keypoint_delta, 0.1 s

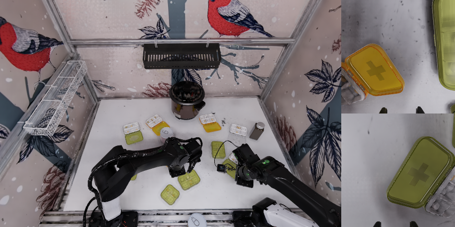R 311 803 305, 4 96 27, 23 -27 93, 25. L 10 810 345, -9 97 22, 26 23 -94, 24. Camera 872, 0 76 65, 100 1 0

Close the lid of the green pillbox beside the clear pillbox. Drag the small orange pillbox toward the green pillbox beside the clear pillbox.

R500505501501499498498503490 L500503502497499505500501496
